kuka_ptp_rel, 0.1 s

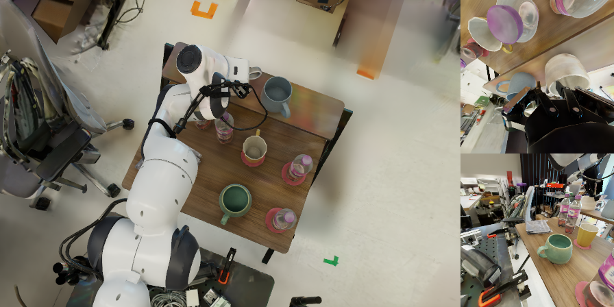R joints 11 57 -5 -61 -23 137 53, 860 70 211, 38 -27 -88, 50 87 -6, 44. Camera 391 -90 1264, 22 10 -97, 40 -91 0

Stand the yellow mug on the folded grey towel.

PTP_REL {A1 0.18, A2 -1.78, A3 0.14, A4 -1.68, A5 -0.06, A6 -0.16, A7 -0.01}
GRIP(43.5)
